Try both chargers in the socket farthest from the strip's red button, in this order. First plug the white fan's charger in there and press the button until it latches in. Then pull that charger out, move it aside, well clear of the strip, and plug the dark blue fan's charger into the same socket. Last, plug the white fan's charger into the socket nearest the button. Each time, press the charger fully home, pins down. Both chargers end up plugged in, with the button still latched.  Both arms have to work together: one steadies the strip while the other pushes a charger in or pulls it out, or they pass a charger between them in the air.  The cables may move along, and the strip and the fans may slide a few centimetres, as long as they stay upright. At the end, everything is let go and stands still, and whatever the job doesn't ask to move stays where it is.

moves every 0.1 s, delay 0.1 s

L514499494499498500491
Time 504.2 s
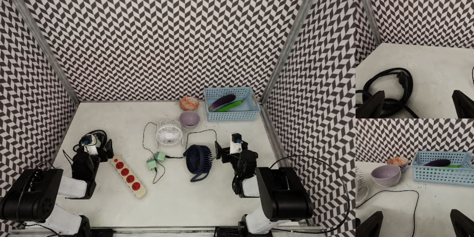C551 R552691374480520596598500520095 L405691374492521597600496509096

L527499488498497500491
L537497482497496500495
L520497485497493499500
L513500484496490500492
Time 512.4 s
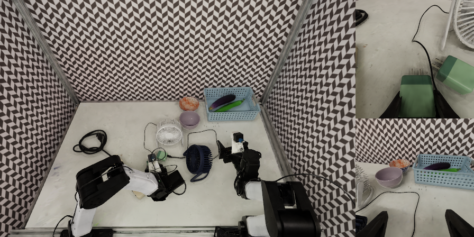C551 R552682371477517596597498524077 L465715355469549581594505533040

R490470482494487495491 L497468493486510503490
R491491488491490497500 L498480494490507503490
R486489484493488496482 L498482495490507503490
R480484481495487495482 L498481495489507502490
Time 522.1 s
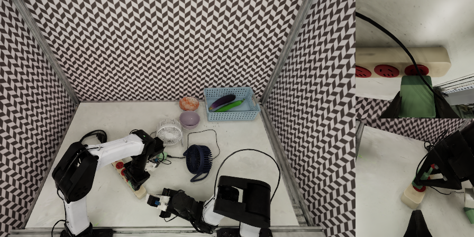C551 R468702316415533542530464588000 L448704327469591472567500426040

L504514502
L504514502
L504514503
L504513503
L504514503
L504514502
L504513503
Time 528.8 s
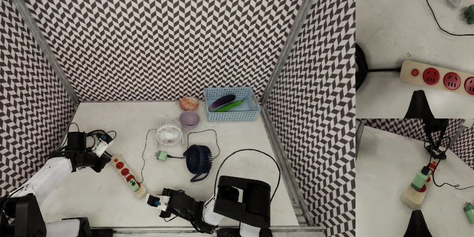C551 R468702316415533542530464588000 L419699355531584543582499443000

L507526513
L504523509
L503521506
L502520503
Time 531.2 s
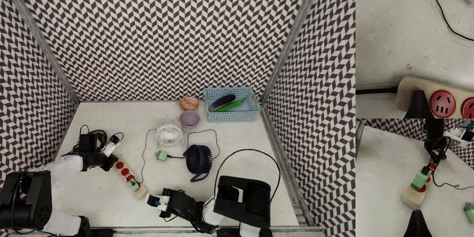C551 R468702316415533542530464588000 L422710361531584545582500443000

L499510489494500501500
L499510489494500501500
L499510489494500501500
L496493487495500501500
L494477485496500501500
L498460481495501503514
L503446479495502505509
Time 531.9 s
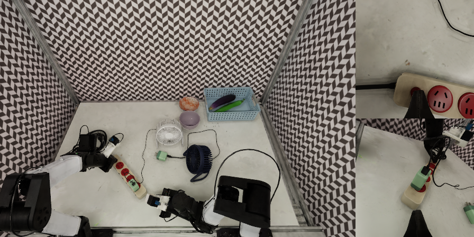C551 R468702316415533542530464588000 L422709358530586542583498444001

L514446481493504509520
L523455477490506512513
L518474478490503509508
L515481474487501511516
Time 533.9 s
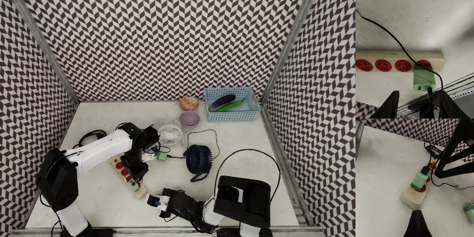C551 R468702316415533542530464588000 L451694333482597486568502427055

L506490494496500503500
L507490494496500503500
L505489495497500502500
L503489497
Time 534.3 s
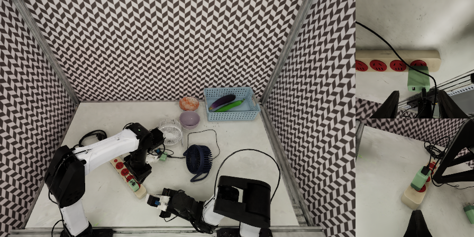C551 R468702316415533542530464588000 L453695332477596483567502426055

L500489498
L500489499
L500489499
L501489499
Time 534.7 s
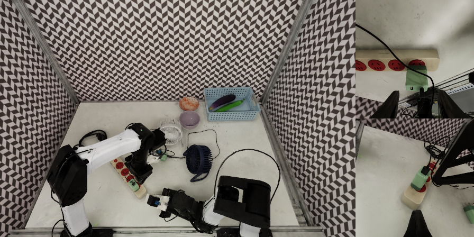C551 R468702316415533542530464588000 L453695331476595482567502426055

L500491499
L500494499
L499496499
L500497500
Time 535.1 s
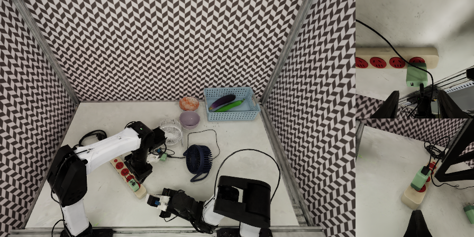C551 R468702316415533542530464588000 L453693331476595481567502426055

L501498500
L501498500
L501498501
hold
L501498500
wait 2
R492501503 L497507497495499503500
R484502506500499500500 L494516494490499508500
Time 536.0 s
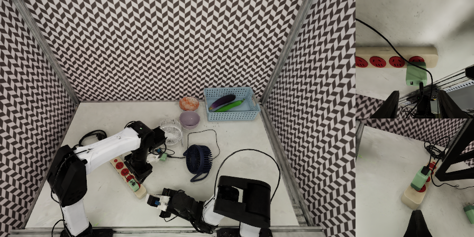C551 R467702316415532542530464588000 L453692331476595481567502426055

R477503508500498500500 L492522492489499509500
R475510508499497498500 L490528492490499509500
R478517508498497497500 L489528491493499506500
R480519508498497496500 L489528491495499505500
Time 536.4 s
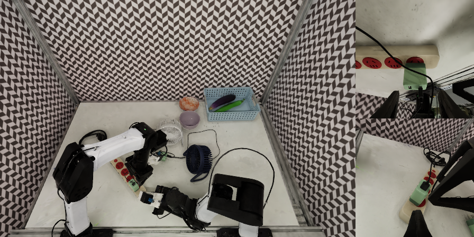C551 R460700318413528541530464588000 L452696329471592475568501426055

R487526505498498495500 L491529493496499503500
R493528502498498496500 L493527495498500502500
R498526500499499496500 L494523496
R500521500499499497500 L496517498
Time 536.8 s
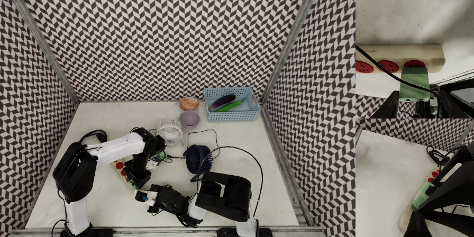C551 R455705320414531540528464589000 L450702327469591472568500427055

R500515501 L497512499
R500514501499500498500 L497510499
R500513501 L496510498
R500513501 L495509498498500502500
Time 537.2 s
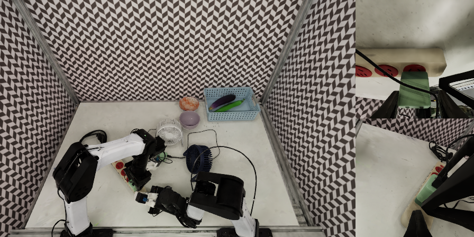C551 R456708320414533539527464589000 L450703327470592473568500427055

R501515501499500497500 L495509497497500502500
R502518500499500496500 L496508498497500502500
R503517500499500496500 L497506499
R502514500499500497500 L499505499
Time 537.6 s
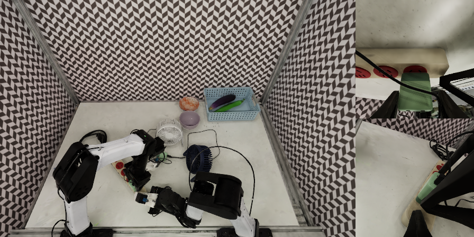C551 R455710320414533539527464589000 L449704327470591472568500427055

R503514501499500497500 L499503499
R503514501499500496500 L499502499
R503514500499500496500
R503515500498500496500
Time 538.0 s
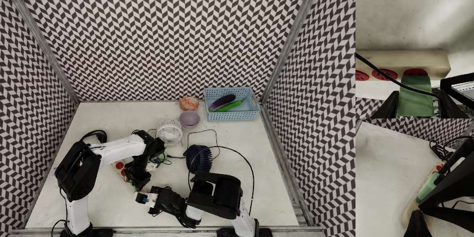C551 R455710320414533539527464589000 L449705327469590471568500427055

R503514500498500496500
R503514500498500496500
R504514499498500496500
R504514499498500495500
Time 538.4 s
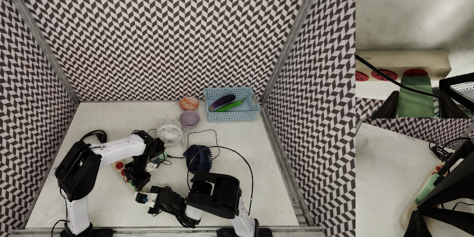C551 R455710321414532539527464589000 L449706327469590471568500427055

R505514499498500495500
R505514499498500495500
R505513499498500495500
R505513499498500495500
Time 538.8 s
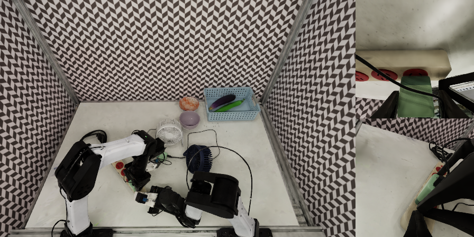C551 R455710321413531539527464589000 L449706327469590471568500427055

R505513499498500495500 L500499500500500500460
R504512499499500495500 L500499499500500500460
R504511499499500495500 L501499499500500500461
R504511499499500495500 L501499499500500500461
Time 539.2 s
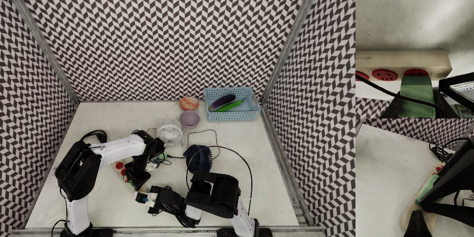C551 R455710321413531539527464589000 L449706327469590471568500427040

R504511499499500496500 L500499499500500500461
R504511499499500496500 L500499499
R504511499499500496500 L500499499
R505511499498500495500 L500498499
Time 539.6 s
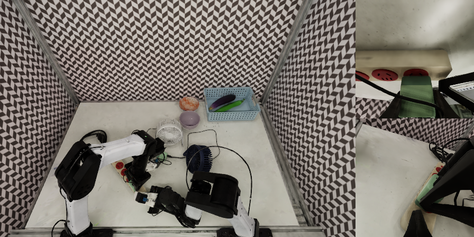C551 R455710321413531539527464589000 L449706327469590471568500427040

R505511499498500495500 L499497499
R504511499499500495500 L498495498
R505511498499501495500 L498494498500500501490
R505511499499501495500 L497493497
R504511498499500495500 L497492497
R504511498499500495500 L496490497
R504511498498500495500 L495489497499500502490
R504511498498500495500 L495488497
R504511498498500495500 L495487497
R504511498499500495500 L496482497
R505511498499500495500 L496477497
R504511498499500495500 L497472498
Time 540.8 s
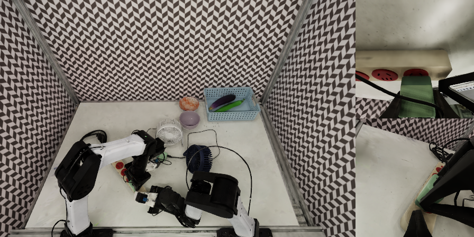C551 R454710321413531539527464589000 L449705327469590471568500427040

R504511498499500495500 L497466498
R504511498498500495500 L497468498
R504511497498500495500 L496471495
R505511497498500495500 L497482496
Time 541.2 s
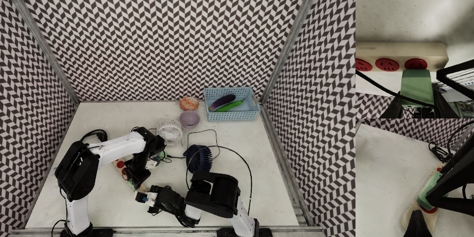C551 R454710321413531539528464589000 L448701327467589470568500427040

R505511497499500495500 L499488498
R505511496499500495500 L502490500502499498490
R505511496499499495500 L504491502503499497490
R505511496498499495500 L504492503503499497490
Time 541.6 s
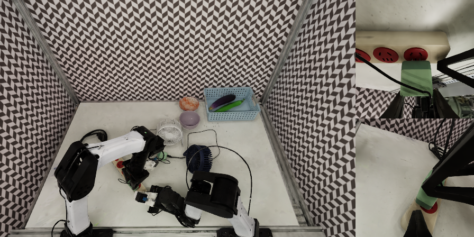C551 R454710321413531539528464589000 L447699326464588468568500426039

R505511496498499496500 L504494503503499497490
R505511496498500495500 L502497502
R505511497499500495500
R505511496499500495500
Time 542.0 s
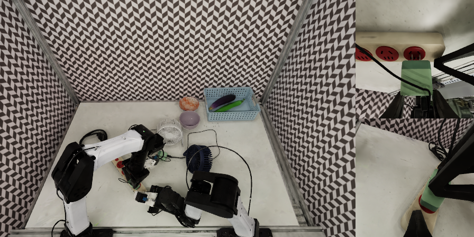C551 R454710321413531539528464589000 L448697326468589469569500427039

R505511496498499495500
R505511496498499496500
R505511496498499495500 L501501503500501500509
R505511496499500495500 L503501504
R505511497499500495500 L504501505
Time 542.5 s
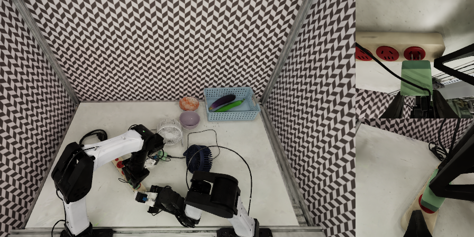C551 R454710321413531539528464589000 L448697326468590470569500427040

R505511497499500495500 L505502506
R505511496498499495500 L504504505
R505511496498499496500 L504505504498501503500
R505511496498499496500 L502507502497501503500
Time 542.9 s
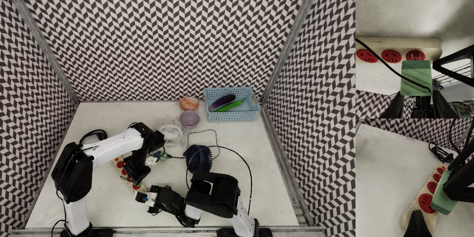C551 R454710321413531539528464589000 L450695329470591472569500427040

R505511497499500495500 L499507500496501504500
R505511497499500495500 L497507498496500504500
R505511497499500495500 L497506498496500504500
R505511496498499495500 L497506498496500504500
R505511496498499496500 L497506498496500504500
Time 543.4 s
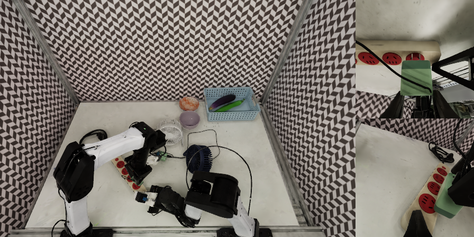C551 R454710321413531539528464589000 L451696329470591472569500427040

R505511496498499496500 L497506498497500503500
R505511496499500495500 L498503499
R505511497499500495500 L498500499
R505511497499500495500
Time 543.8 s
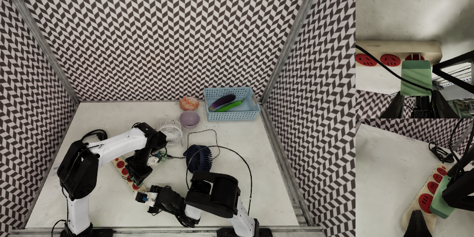C551 R454710321413531539528464589000 L451697329468590470569500427040

R505511496498499495500
R504511496498499496500
R505511496498499496500
R505511497499500495500
R505501497499500495500 L495494502506495500490
R506492497499500495500 L490487504512490499490
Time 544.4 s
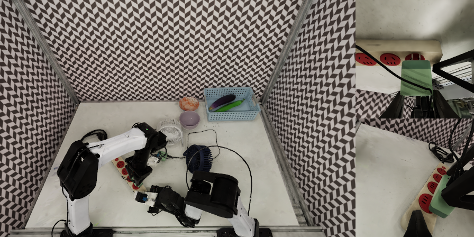C551 R454710321413531539528464589000 L451697329468590470569500427040

R507483496498499495500 L479485507518486498490
R506474496 L471483513523483496490
R505466497 L465487520525482496490
R501456499502500505500 L464492524526482497490
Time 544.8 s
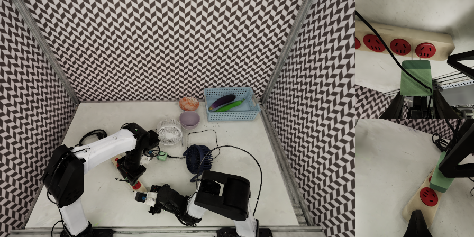C551 R457711320418543538523465591000 L444693328472593476578508438040

R495452501504500510500 L464497525526483497490
R490451503505500514500 L465499526526483497490
R488455504506500515500 L466500527527483497490
R486454504506500516500 L466501529528483497490
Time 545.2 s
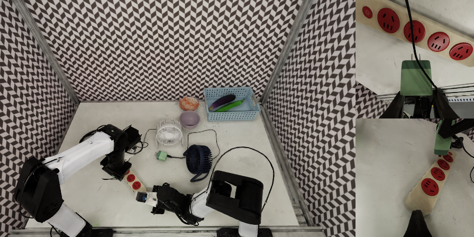C551 R461711319422550536520466592000 L431693332476597489588517456040

R489446517502501511514 L467503529528484498490
R493439529498503505514 L467504530529484498490
R495436539495504499525 L467504531530484498490
R497443538492503494514 L466504533530483498490
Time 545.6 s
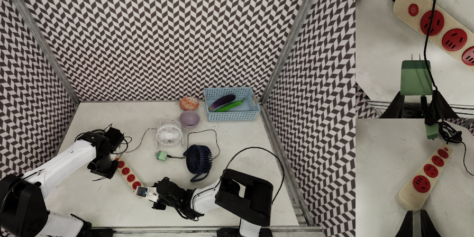C551 R462706325425555537523468592016 L419695335478597504595523476039

R503461532489501488521 L466503534531483498490
R509473528487500484514 L466502536531483498490
R511477527487500483518 L466501536532484499490
R510481528487500483510 L465499538532484499490
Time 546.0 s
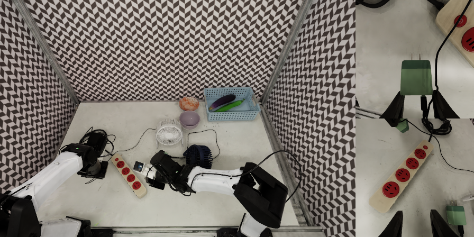C551 R464695338437570534524476594042 L407700338477596518597524499039

R509492528487501482512 L464497538533484500490
R511500528486501482507 L463495539533484500490
R511506529487501482506 L462493539533484501490
R510508531487501483500 L462491540534484501490
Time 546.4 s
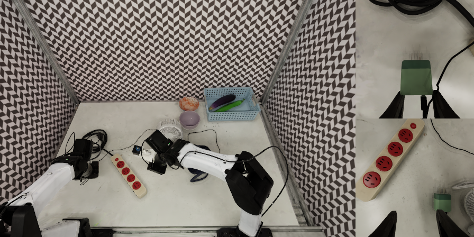C551 R469695349457587523524486596057 L396705342473591531595520522039

R508512531488501484500 L462490541534485502490
R507515531489501484500 L463488540534485502490
R504509521493500490500 L473484537529489502490
R504509522494500490500 L474490535528489501490
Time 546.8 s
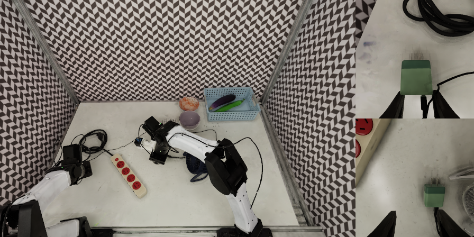C551 R474702359478597509526497596058 L385708346466584543590515542039

R504508524495500490500 L474494533528490501490
R499506529497500492500 L474497529526490501490
R500504520500500496500 L479496527524492502490
R500498509 L484491530523494504490
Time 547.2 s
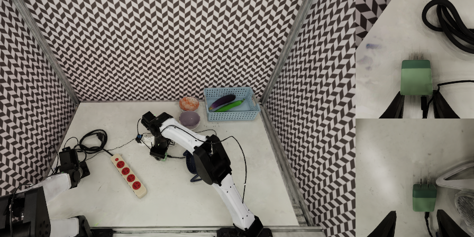C551 R476707365491600500528503596058 L379714349463579549585508552039

R495491506504499502500 L487492526521495504490
R490490510506499504500 L488494521517496503490
R488490512507499505500 L489494515514496503490
R486490513507499506500 L491494511512497503490
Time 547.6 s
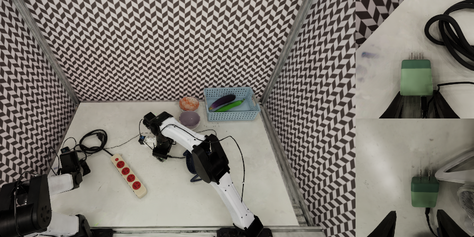C551 R479709364496600496529505596058 L376716354460572556583502556039

R486490514507499506500 L493495508510498502490
R488491512506499505500 L494498507508498502490
R492494508504499504500 L495500506507498502490
R496498503 L496502504506499502490
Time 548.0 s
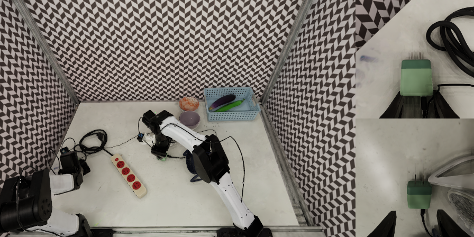C551 R477707367492600500528502596058 L375716356458569559582500557039

R498499501 L497502501505499502490
L498501500503499501490
L498501499
L499501498
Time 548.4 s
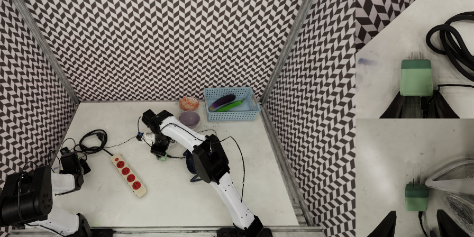C551 R476706368491600502527501596058 L375717357457567561582499558039

L499501499
L499501498
L499501498
L499501498
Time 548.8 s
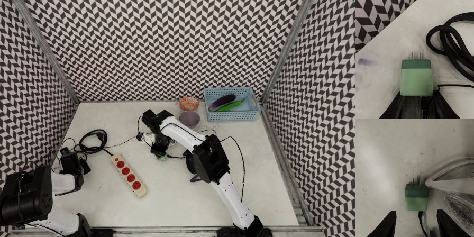C551 R476706368491600502527501596058 L375717357457566561582499558039

L499501498
L499501498
L499501498
L499501498
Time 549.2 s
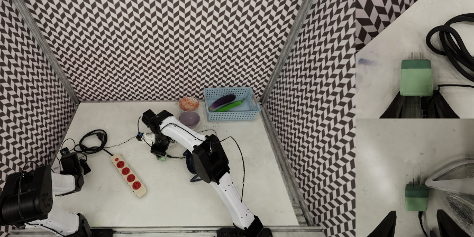C551 R476706368491600502527501596058 L375717357457566562581499558039

hold
hold
R500510500500502500500 L499501499499500500520
R501522501500504500500 L500501499499500500520
R502528500500504500500 L500499500500500500514
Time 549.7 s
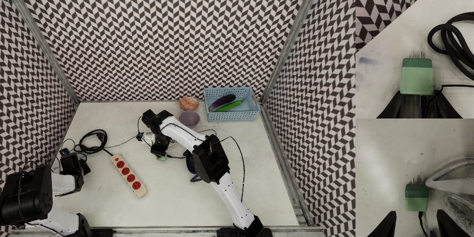C551 R476707367491600502527501596058 L374717356457566561581499559050

R501529501500504500500 L501498502
R497523504501504501500 L505487495
R496519506502503502500 L509478489
R498520504501503501500 L512472487
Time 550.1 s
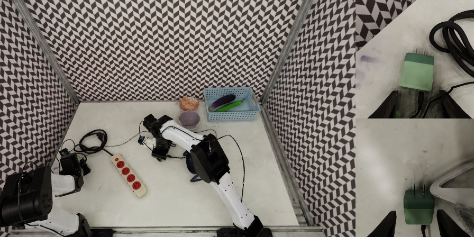C551 R476714367491600502529501596058 L375717354457568560581499559057

R500520501 L508473495503500502500
R500515501 L507478498503500502500
R501513501 L505481497
R502513500499502499500 L504477499504500502500
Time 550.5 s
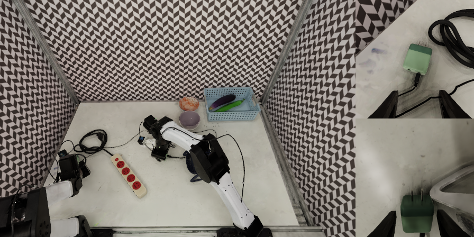C551 R476715368490599503529500596058 L378712350458569558581500559057

R502513499498502498500 L503475501505500502500
R502513499498502498500 L503478503505500502500
R503513499498502498500 L503479504505500502500
R502511499 L503477506506501503500
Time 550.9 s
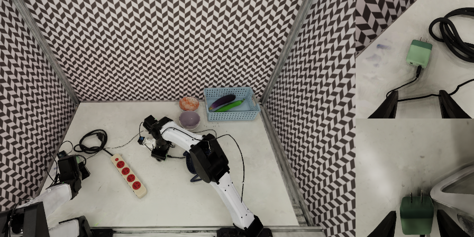C551 R476716368490599503530500595058 L379710347458571557581500559057

R502507499 L502475507507500503500
R501503500 L501474509508500503500
L500477510507500503500
L499478512508501503500
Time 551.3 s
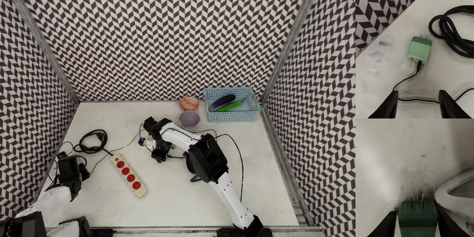C551 R476719368491600502531501595058 L380709345458571556581501559057

L499478514508501503500
L499477516509501503500
L499477516509501503500
L498477517509501503500
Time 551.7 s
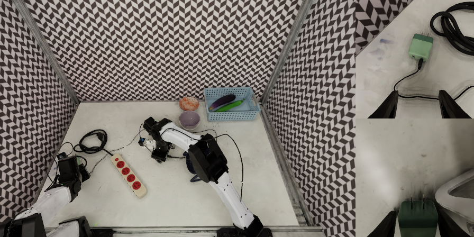C551 R476719368491600502531501595058 L380709344458572555581501559057

L498478516509501503500
L498482513507500503500
L499489508505500502500
L499495504
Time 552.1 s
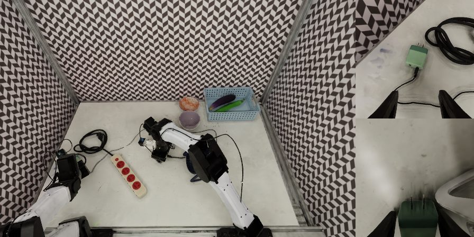C551 R476719368491600502531501595058 L380704347457567560581499559057

L499498501
hold
hold
hold
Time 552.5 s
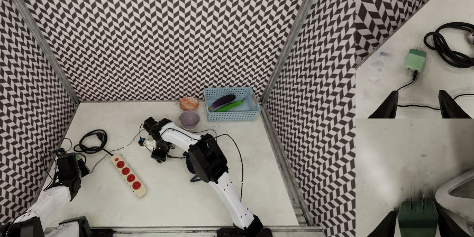C551 R476719368491600502531501595058 L380703348456566561581499559057

hold
R500499500501500500460 L512492496500502496500
R500499500501500500460 L524484493501503493500
R500499500500500500460 L534477490501504490500
R500499500500500500461 L537479487499504488500
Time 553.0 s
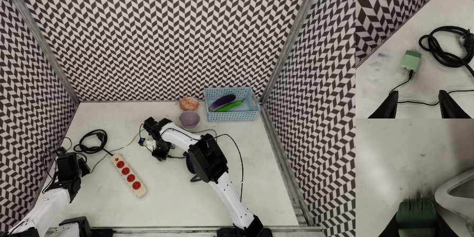C551 R476719368491600502531501595040 L384698348460564566582494556057

R500499500500500500461 L536487481496503487500
R500499500500500500461 L535492478493503487500
L536493477493503488500
L535491478494502488500
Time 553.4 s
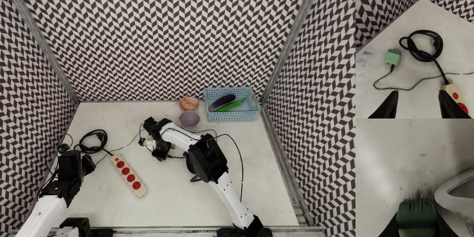C551 R476719368491600502531501595040 L396688347472564572585482549057

L534490478494502488500
R498485497498504502490 L532490478495501488500
R496470494495508503490 L533491478495501489500
R494456492493511504490 L533492479495501489500
